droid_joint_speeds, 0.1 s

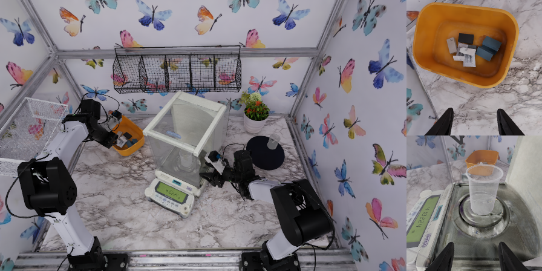R joints 18 91 33 28 -42 -20, 321 -78 122, 41 84 -36, 90 -44 -2, 55. L joints 4 109 95 -51 1 34, 455 336 160, 43 2 -90, -46 -86 -23, 53. Camera -122 -69 885, 63 0 -77, -1 -100 0

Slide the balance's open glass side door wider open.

[-0.16, 0.17, 0.21, -0.11, -0.13, -0.11, 0.40, 0.00, 0.00, 0.00, 0.00, 0.00, 0.00, 0.43]
